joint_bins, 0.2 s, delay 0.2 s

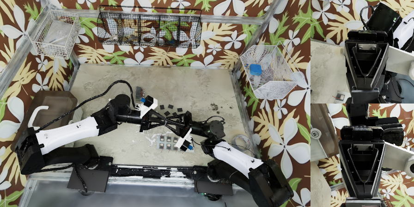R joints 33 56 12 64 -51 -61, 144 -49 279, 5 98 19, 23 -20 95, 28. L joints -52 60 39 9 35 -7, 143 -25 285, 4 -98 -18, -97 -9 25, 22. Camera -169 -16 926, 52 3 -85, 9 -100 2

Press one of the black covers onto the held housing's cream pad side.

128 128 128 129 127 129 43 129 126 126 128 130 128 23
